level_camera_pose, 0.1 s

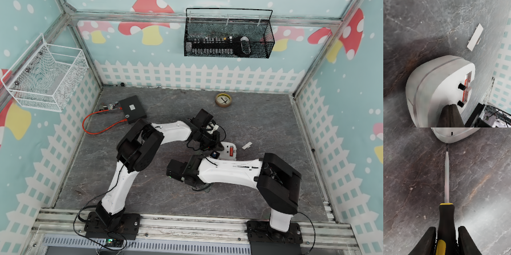R 71 810 309, 25 90 37, 82 1 -57, 24. L 155 825 455, 75 66 -9, 65 -75 -7, 2. Camera 875, 2 82 57, 100 -2 0
R518703327525590537582501443024 L539706364575566491565425493002

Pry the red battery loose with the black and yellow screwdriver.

R529693327514598512566500425000 L536713362570571489571430497004
